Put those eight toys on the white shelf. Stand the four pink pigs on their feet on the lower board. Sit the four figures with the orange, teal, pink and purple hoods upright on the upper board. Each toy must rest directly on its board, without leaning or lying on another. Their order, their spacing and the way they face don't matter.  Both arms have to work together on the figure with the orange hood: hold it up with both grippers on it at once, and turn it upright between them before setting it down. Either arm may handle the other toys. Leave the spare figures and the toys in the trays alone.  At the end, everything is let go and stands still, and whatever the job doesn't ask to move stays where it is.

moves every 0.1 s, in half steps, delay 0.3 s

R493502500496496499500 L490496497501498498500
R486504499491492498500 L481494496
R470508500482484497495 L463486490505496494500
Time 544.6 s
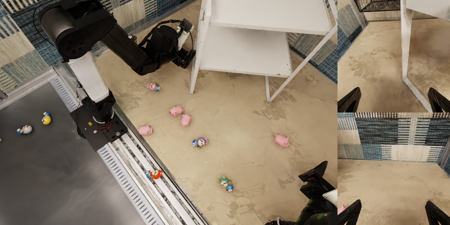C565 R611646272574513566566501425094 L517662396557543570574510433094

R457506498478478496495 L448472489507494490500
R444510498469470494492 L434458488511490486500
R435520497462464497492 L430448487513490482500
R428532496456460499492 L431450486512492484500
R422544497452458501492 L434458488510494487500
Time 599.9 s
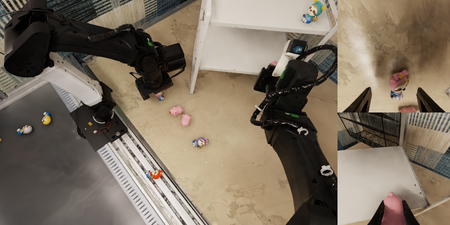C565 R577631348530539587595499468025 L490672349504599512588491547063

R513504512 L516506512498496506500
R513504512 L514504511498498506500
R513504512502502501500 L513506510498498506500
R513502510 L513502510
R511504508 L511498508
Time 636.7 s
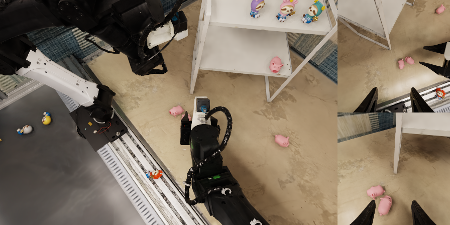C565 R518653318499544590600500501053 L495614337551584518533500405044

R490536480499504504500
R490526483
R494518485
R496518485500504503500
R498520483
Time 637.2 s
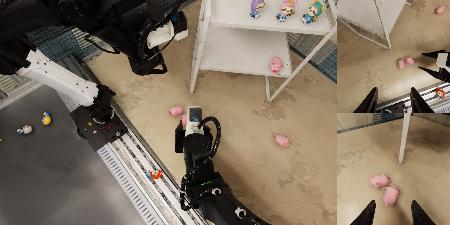C565 R516659316499544590600500501053 L495614337551584518533500405044

R498520483
R496522482498502503500
R498520483
R501514486
R502510487
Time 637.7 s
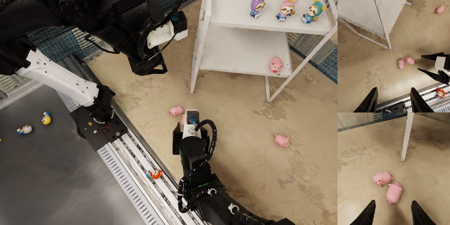C565 R514662315498544590600501502053 L495614337551584518533500405044

R500510487
R501510488
R502510487
R502510487
R502510487
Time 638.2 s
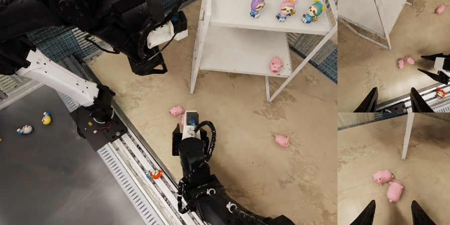C565 R514662315498545590600501502053 L495614337551584518533500405044

R501508486
R502510487
R502510487
R502510487
R502510487
R502510487
R501506488
R499500494
hold
R502496501
R503496500
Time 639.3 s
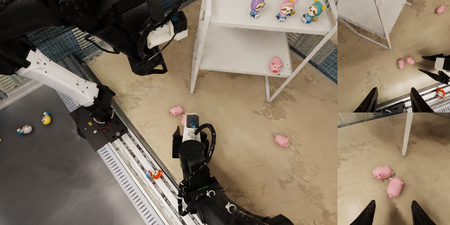C565 R514664313498546589600502501053 L495614337551584518533500405044

R503496500
hold
hold
hold
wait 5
R498506519500502500496
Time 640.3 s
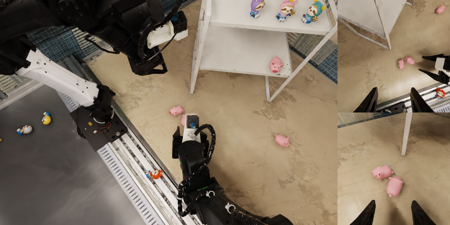C565 R514664313499546589600502500053 L495614337551584518533500405044

R501518536497504500500
R500528550496504499500
R501530556496506499500
R502518544
R507516538497504500500
R508516533
R509518532497504500500
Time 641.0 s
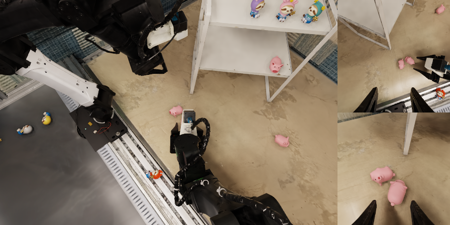C565 R513669319500548588600501499050 L495614337551584518533500405044

R505516524
R503514520
R504514521497502500500
R505518524
R504516521
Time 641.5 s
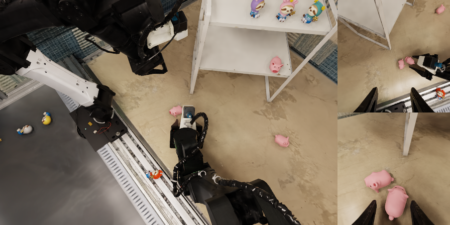C565 R513671323501549587600501498050 L495614337551584518533500405044

R506516519496502499500
R504516518
R505512516
R506512512
R507510510
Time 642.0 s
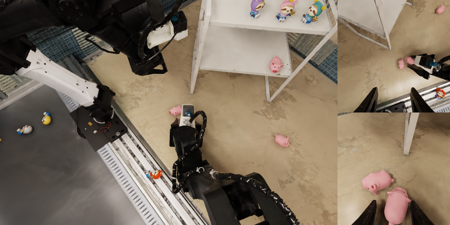C565 R513673325502550587600501497050 L495614337551584518533500405044

R506510509
R507510510
R507510510
R506510509
R506510509
R506510509
R506510509
R506510509
R504508508
R502506504
R499504502
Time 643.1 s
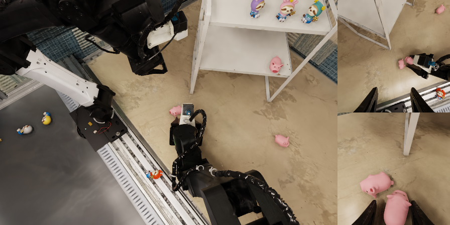C565 R514674326503550587600500497050 L495614337551584518533500405044

R498504499
R498504499
R498506499
R498506499
R498506499
R498506499
R498506499
R498504499
R498504499
R500504497
R498504499
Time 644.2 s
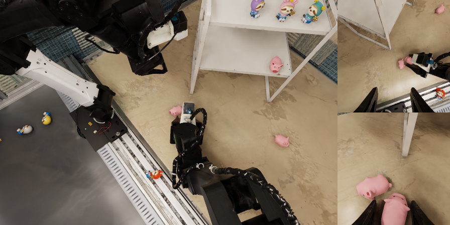C565 R514674326503550587600500496050 L495614337551584518533500405044

R498504499498498499495
R498502499498498499495
R498502499498498499492
R498502499500498500492
R498502499500498500492
